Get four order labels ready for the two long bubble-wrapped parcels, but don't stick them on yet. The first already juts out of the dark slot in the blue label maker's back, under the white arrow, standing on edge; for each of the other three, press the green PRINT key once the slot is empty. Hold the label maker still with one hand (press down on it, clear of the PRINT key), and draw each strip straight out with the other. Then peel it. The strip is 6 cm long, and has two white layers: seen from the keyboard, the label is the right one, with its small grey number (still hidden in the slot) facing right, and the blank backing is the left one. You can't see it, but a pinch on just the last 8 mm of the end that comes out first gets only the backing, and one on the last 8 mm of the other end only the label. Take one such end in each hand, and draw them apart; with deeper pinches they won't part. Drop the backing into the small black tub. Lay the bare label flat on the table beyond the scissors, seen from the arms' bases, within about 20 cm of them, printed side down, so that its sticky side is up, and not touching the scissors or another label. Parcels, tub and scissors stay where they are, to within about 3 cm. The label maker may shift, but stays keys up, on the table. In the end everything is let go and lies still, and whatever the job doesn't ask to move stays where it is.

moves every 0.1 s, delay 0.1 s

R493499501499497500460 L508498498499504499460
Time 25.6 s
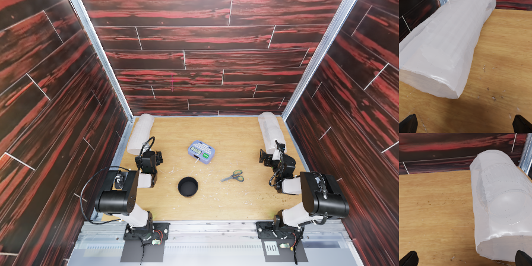C550 R598697379502529596600505496090 L421701376466545583594509533089

R487497502499493500460 L516496496497508498460
R471493504498485499460 L533491492494517497460
R456486507499478499460 L547487488491524495478
R440480510499470498460 L559488485487531496488
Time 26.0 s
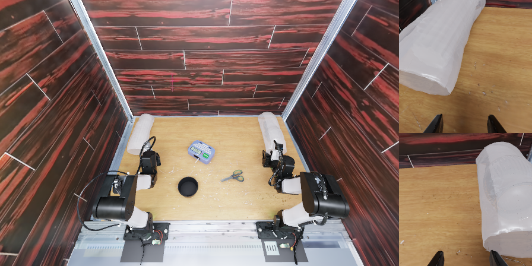C550 R594698379496533594600505503032 L426699375475548584597507525034

R431481510498465497478 L565492483484535496500
R425485508496461496500 L565496483482534498500
R422489505494459495500 L562501481482533499500
R423495503494460495500 L555507481484529501500
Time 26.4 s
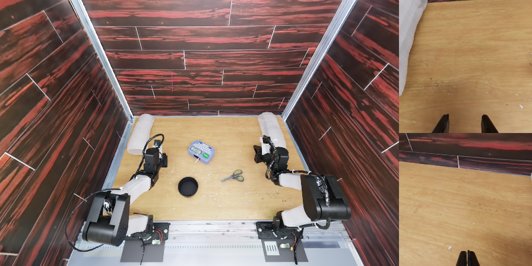C550 R570690383461534586591503540000 L448695373507559580599503488028

R426503501493461495500 L548509481486525501500
R429510498493462494500 L546510483489523502500
R431512498494462494500 L545510486490522502500
R428512498495460494500 L545511488491521502500
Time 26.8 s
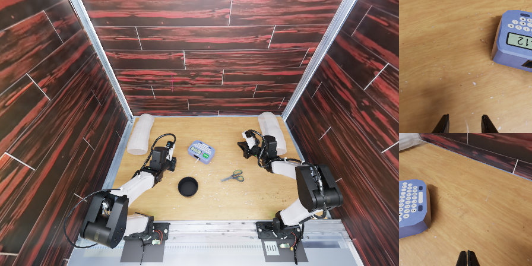C550 R551691385437540567573501568000 L462698369524568569594501467028

R426515497496458494500 L544510489492520502500
R426518496497458493500 L542508490493518502500
R428520493497458493500 L539508491494517502500
R437520490497462494500 L534506493496515502500
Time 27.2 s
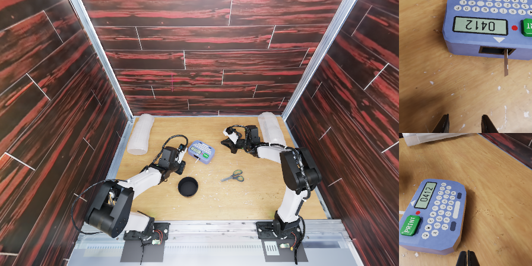C550 R528694388419546537541499591000 L476703366535575556586499449028

R445519488497465495500 L530506494496513502500
R461517485496472496500 L522503496498510502500
R472514485495478497500 L517501498499508501500
R487510484495486498500 L510498500500505500500
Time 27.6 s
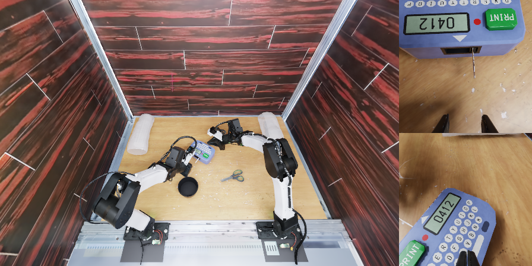C550 R510699388415551509508496600000 L485707363539579548579498438028

R494507486495491499500 L507497501500503500500
R498504488496494500500 L505496503
R497502491496495501500 L505495503
R496501493497496502500 L504496503
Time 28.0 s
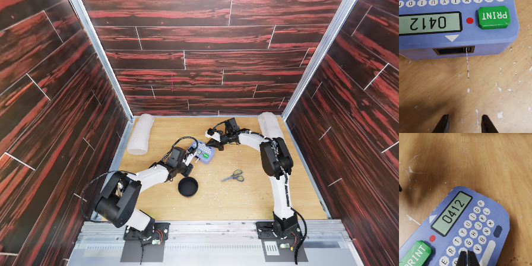C550 R509701386415553504504497600000 L486707363540579547578498437028

R496501494497497502500 L504496502
R497501494497498501500 L504497502
R498500496 L503498501
R498499498
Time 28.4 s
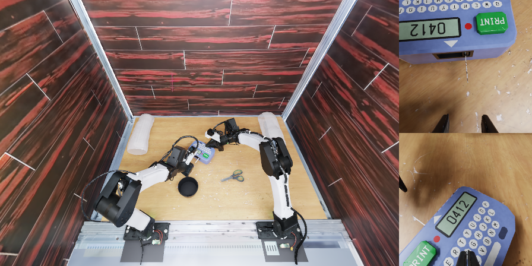C550 R509701385415552501501500600000 L487706364540579547577498436028

hold
hold
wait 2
R499502500 L503504503
R499503500 L507507506
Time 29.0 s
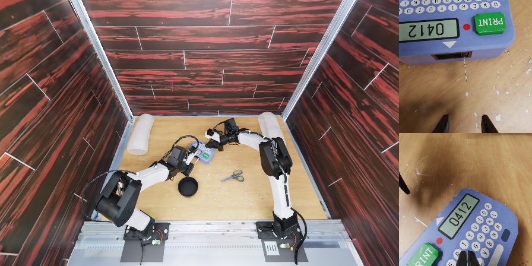C550 R508701384414552500501500600000 L487706364541579546577498436028

R497506499 L512511511
R496508499 L515510516
R495510499 L513506519503498498500
R495512498 L510503519504498498500
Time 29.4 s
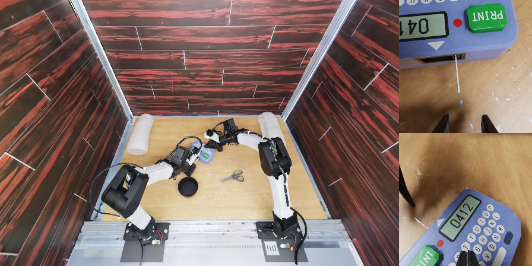C550 R507701384414552500500500600000 L490711365540581543575497434028

R497512498 L507499517504497498500
R499512499 L506499515504497498500
R500509501 L503498511503497498500
R501507501 L501497508503497499500
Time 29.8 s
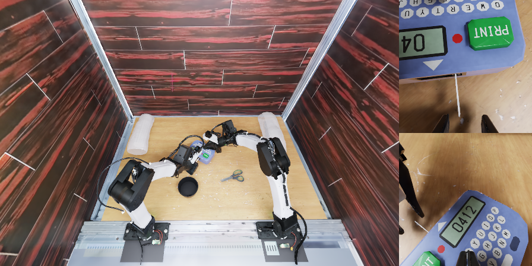C550 R506703383414551499499500600000 L493713369541580544575498434028

R502506501 L500497506502497499500
R502506500 L500496506502497499500
R502507500 L500497506502497499500
R502505500 L499498505502497499500
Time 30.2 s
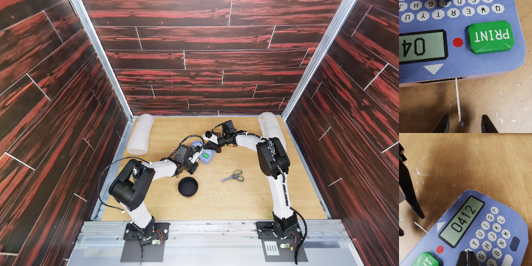C550 R506704383414551499499500600000 L493713369541580544575498434028

R501503502 L499498505502497499500
R501501502 L499499503
hold
hold
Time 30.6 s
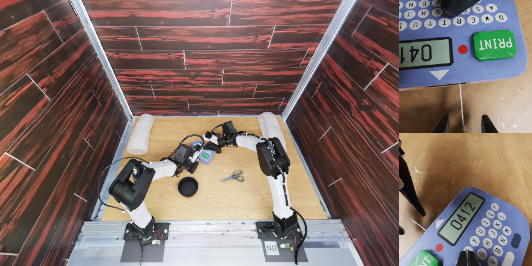C550 R506705383414552500500500600000 L493712370541578546576498436028

L499502499
L499502498
L499503498
L499502498
L499502498
L499502498
L499502498
L499502498
L499502498
hold
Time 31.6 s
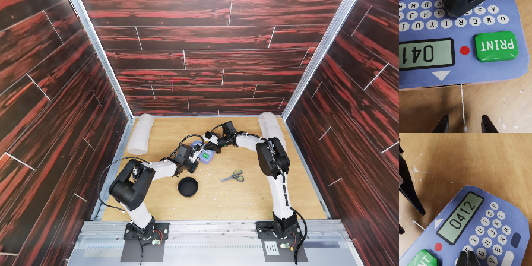C550 R506705383415552501501500600000 L493712370541578547577498436028

hold
hold
hold
R500504500 L500500500500501500471
R501508500 L500500500500501500471
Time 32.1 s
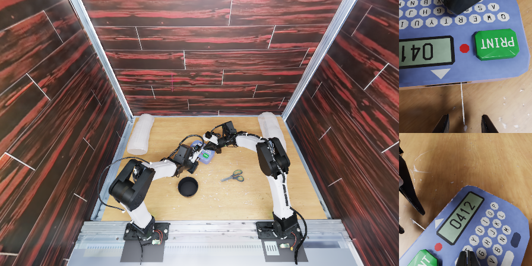C550 R506705383415552501501500600000 L493712370541579547577498436019

R508529496495501494500 L500500500500500500490
R516548492491503489500
R522563488487506483500
R528577482482508477500
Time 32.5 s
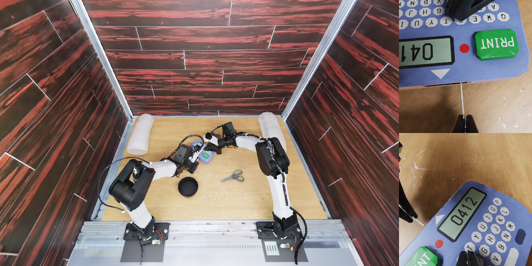C550 R506707383415552500500501600000 L493712370541579547577498436000

R527576482483508477500 L498503498498500501500
R528575483483508477500 L497505496497500502500
R528575483483508477500 L495509493495500503500
R528575483483508477500 L493512489494500504500
R527575483483508477500 L491512486494500504500
R527575483483508477500 L489512483494500504500
R527575483483508477500 L488512482494500504500
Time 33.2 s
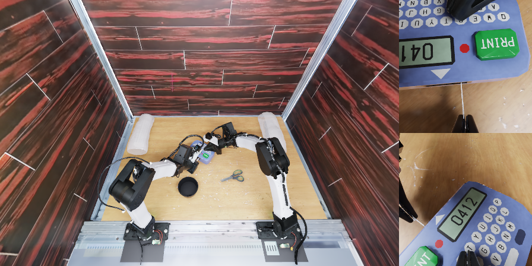C550 R506707383414552500500501600000 L493712370541578547577498436000

R528574483483508477500 L487511480494500504500
R528575483483508477500 L488511480493501504500
R528575483483508477500 L489511482493501504500
R527575483483508477500 L490511484493501504500
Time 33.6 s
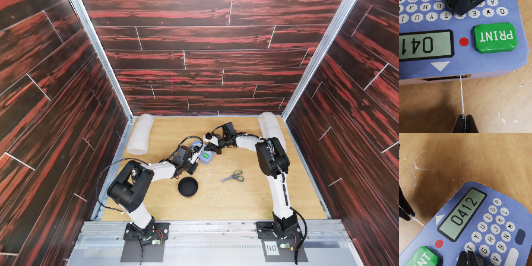C550 R506707383414552500500501600000 L492712369541578547577498436000

R527575483483508477500 L491511484493501504500
R528575483483508477500 L491511484493501504500
R528575483483508477500 L491511484493501504500
R528575483483508477500 L491510485493501504500
R527575483483508477500 L493509488494501503500
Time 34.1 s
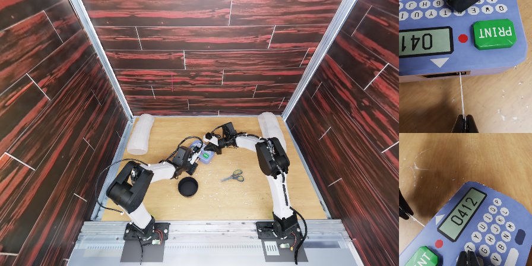C550 R506707383414552500500501600000 L492712368541578547577499436000

R528575483483508477500 L494509490494500503500
R528575483483508477500 L495509492495500503500
R528575483483508477500 L496509493496499502500
R527575482483508477500 L496509494496499502500
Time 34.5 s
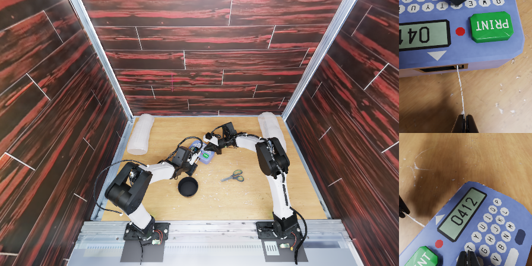C550 R506707383414552500500501600000 L491712367541579545576498435000

R527575482483508477500 L496508495496499502500
R527575483483508477500 L497507495497499502500
R528574483483508477500 L499504499
R528575483483508477500 L505493511505499497500
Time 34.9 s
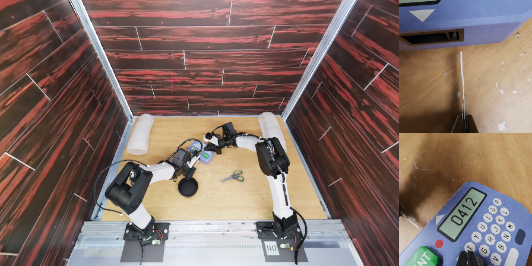C550 R506707383414552500500501600000 L488717361536585537577496436000

R528575483483508477500 L507490514507500497500
R528575483483508477500 L508489515507500496500
R528575483483508477500 L508489515507500496500
R521557488488505483500 L507480512507500496500
R514540494492503490500 L505471510507500496500
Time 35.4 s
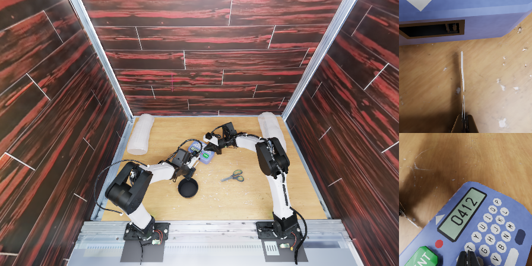C550 R506707383414552500500501600000 L488717361536586537577496436000

R505516497497501495500 L504465507508502496500
R496493501501499501500 L504460508510504495500
R492482495 L507455512513508493500
R491472490 L508455514514511491500
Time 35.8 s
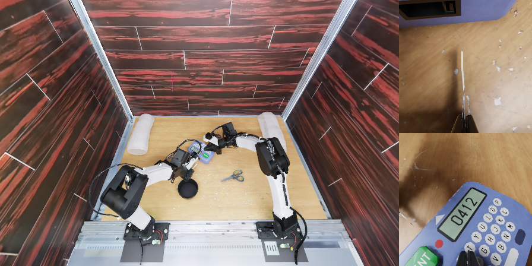C550 R506707383414552500500501600000 L485715357534588533576495435000

R490468478501498501540 L507456513514516491500
R490466468502495503540 L506457512513521491500
R494469460502491507529 L505457512513527491500
R496474459502488511505 L505455512513532490500
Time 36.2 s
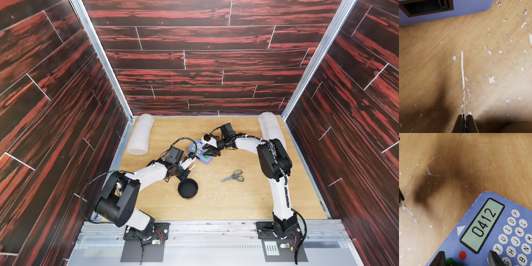C550 R504702374415552496497502600041 L481711354540588525565492425000

R496479458501485514500 L506454513514535490500
R494480458502482515500 L507456511515536490500
R490478464503483515500 L508463510514532491500
R488476470504486514500 L509470510513527492500
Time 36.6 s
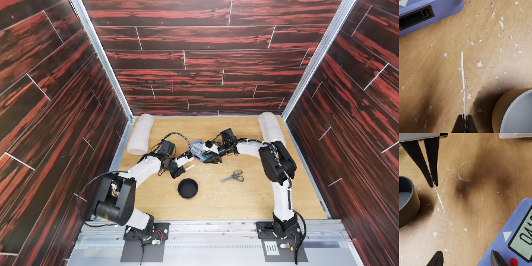C550 R504703363412545484486506599043 L480704354550586515545489411000

R486476478504490511500 L510475512512519493500
R484477485505494509500 L512477516513512493500
R481478492505496507500 L512477520513507493500
R480480494504498506500 L512478523514504493500
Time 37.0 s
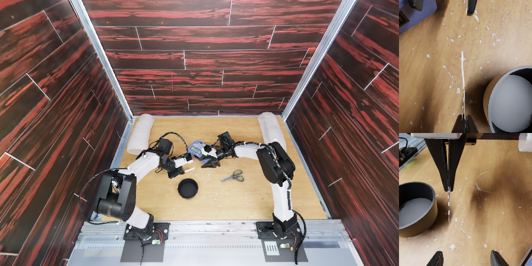C550 R501702356411540477477504597043 L480703350553585504529487405000

R483481497503499505500 L512478525514503493500
R486483500503499504500 L511478526514502493500
R492485502503500503500 L510480525513502494500
R495487503503500503500 L508484521511501495500
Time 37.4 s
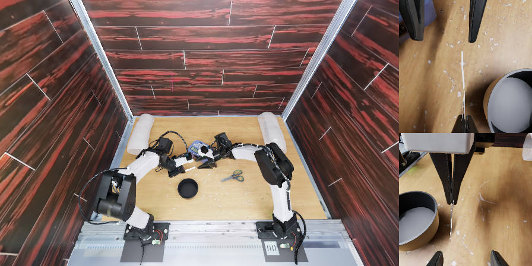C550 R496700354411538475475503597043 L481701352555583506526489404000

R496487504503500503500 L505490515508500497500
R497487503503500503500 L503495509506500498500
R497488503502500502500 L501497505504500499500
R497488502502500502500 L500498502
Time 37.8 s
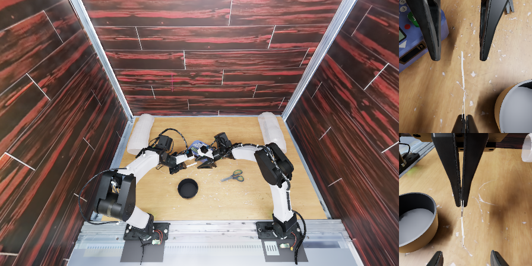C550 R496700354410537476475503597043 L483698356559580512525496403000

R497488502502500502500
R497489502502500502500
R497489502503500502500 L499500498
R498490502502500502500 L499501498
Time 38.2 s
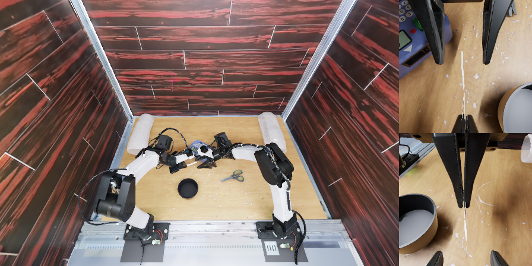C550 R495699354410537476475502597043 L483697357559580513525497403000

R499494501 L499502498
R500498500 L499503498
L499502498
L499503498
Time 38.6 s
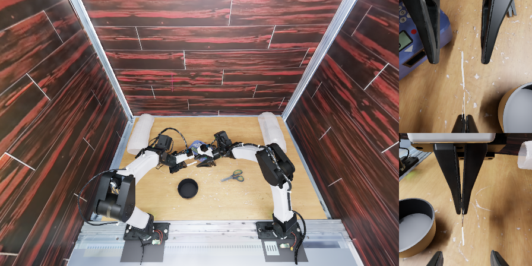C550 R495697355409536477475500597043 L483697357559580513525498403000

R501502499 L499502498
R501502499 L499502498
L500501498
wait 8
R502500499
R503498498
R502498499
R502498499
R501497499
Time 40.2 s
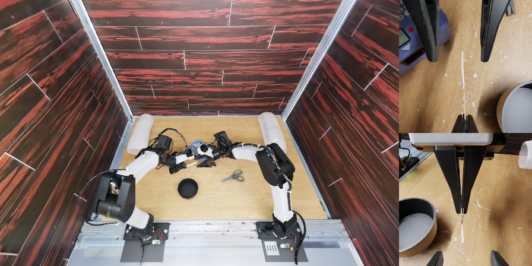C550 R495697354410536477475500597043 L483697356559580513525497403000

R501497499
R501497499
R501497499
R501498499
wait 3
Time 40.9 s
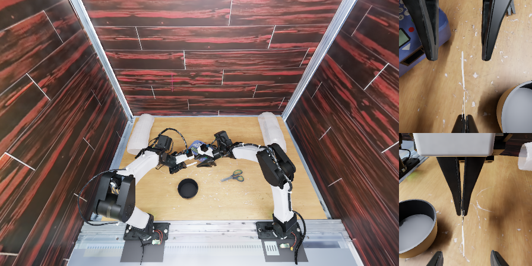C550 R495696354409536477475500597043 L483697356559580513525497403000

hold
hold
R500501500500500500460
R500500500501500500460
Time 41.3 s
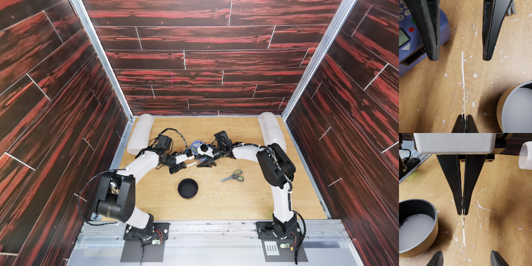C550 R495696354410536476475501597022 L483697356559580513525497403000

R500500500501500500479
hold
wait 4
R505498504 L496500500499500502500
R509497507 L493500499499500504500
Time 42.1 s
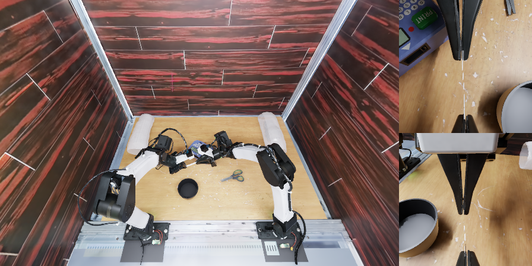C550 R495696354410536476475500597000 L483697356559580513525497403000

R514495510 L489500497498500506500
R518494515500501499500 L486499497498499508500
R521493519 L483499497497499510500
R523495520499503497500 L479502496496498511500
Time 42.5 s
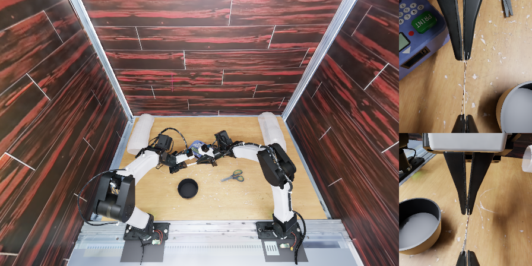C550 R497695354410535474472499596000 L483696356558580513524498403000

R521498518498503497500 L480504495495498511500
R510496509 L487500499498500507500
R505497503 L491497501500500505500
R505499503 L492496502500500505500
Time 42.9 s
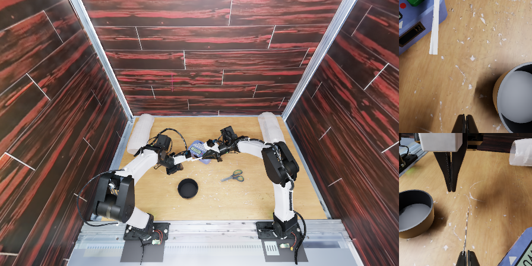C550 R503694360410538478476499597000 L478698354549586509526495404000

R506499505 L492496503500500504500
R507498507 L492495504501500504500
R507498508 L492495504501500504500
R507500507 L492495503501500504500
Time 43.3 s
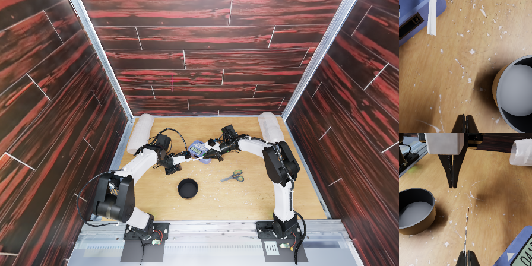C550 R505692361410538478475499597000 L476698353546588508526495404000

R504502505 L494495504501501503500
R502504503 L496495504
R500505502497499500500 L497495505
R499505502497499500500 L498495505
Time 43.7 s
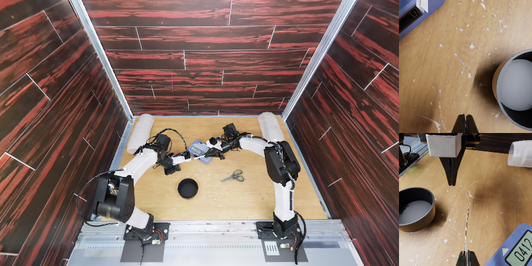C550 R507691362410538478475498597000 L475698353544589507526495404000

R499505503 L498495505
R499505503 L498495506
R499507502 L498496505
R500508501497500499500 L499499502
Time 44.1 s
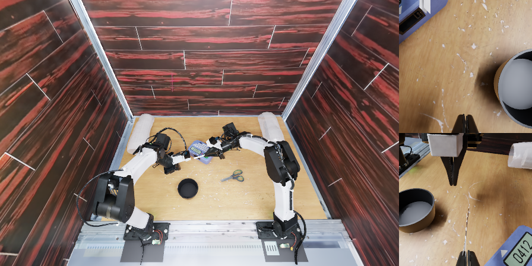C550 R506691362410537477474498597000 L474697354544589509526497403000

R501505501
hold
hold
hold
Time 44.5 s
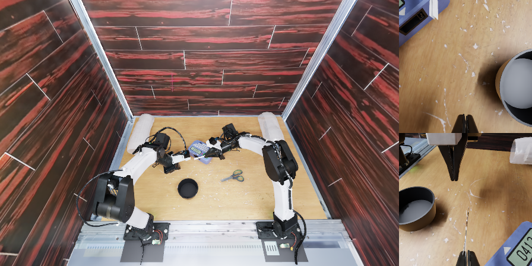C550 R507693362411538476475501597000 L474697354544589509525497403000

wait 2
L504501503501499496532
L508501506502500492532
L516500512504500483520
L524500516505500475500
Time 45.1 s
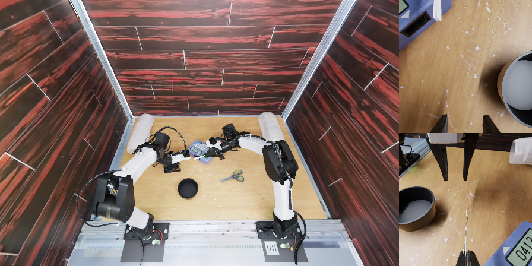C550 R507693362411538476475501597000 L475696355546588510526498403031

L532500519507500469500
L537496522508501466500
L537491522509501467500
L535487522509501470500
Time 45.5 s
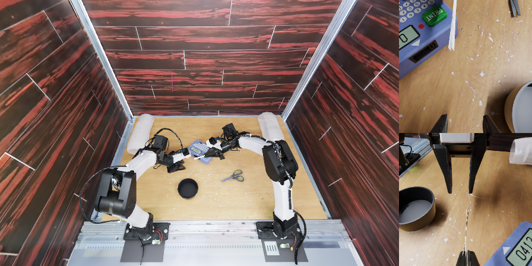C550 R507693362411538476475501597000 L482698360566574514526496403031

L530486517508500476500
L526486513506501481500
L524487508504501486500
L523489505503501488500
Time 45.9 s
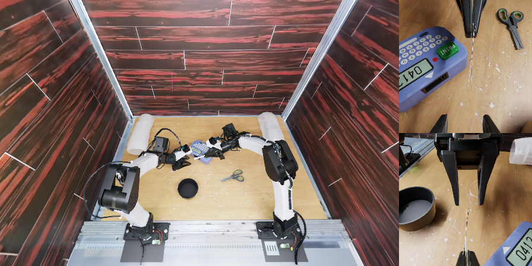C550 R507693362411538476475501597000 L488696365578559520527497404031

L519492501502501491500
L515495500501501493500
L510497500500501494500
L508498498500501495500
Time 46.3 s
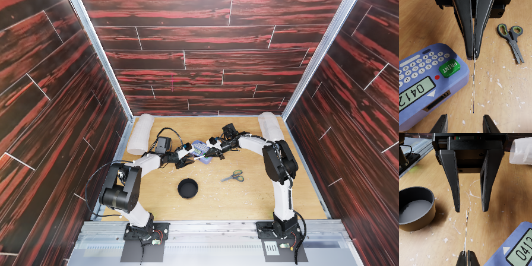C550 R507693362411538476475501597000 L492694367582554522527499404031

L506499497499501496500
L506500496499502497500
L506500496499502497500
L506500495499502497500
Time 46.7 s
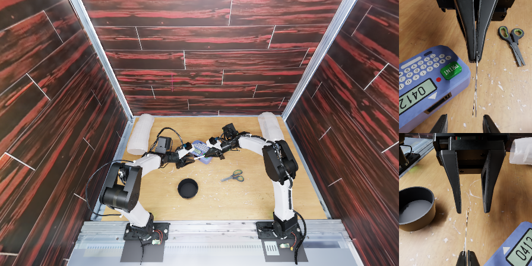C550 R507693362411538476475501597000 L493693368582552522527498404031

L504500496500502497500
L503500497
hold
hold
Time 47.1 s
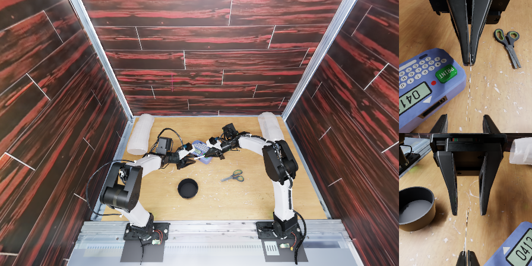C550 R507693362411538476475501597000 L494693367584550521526497403031

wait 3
L500498499
L500496498
L500496498
L499496498
L499496498
L499496498
L499496498
L499496498
L499496499
